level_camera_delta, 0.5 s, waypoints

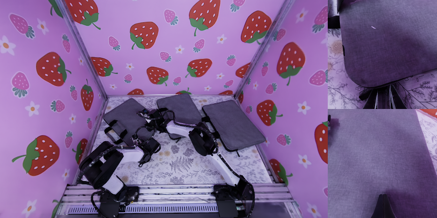R -132 834 564, -59 62 51, 65 0 76, 0. L -172 865 374, -38 75 55, 86 6 51, 17. Camera 879, -1 77 64, 100 1 0

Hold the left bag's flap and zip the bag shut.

R504514497498500497500 L516495524507493500499
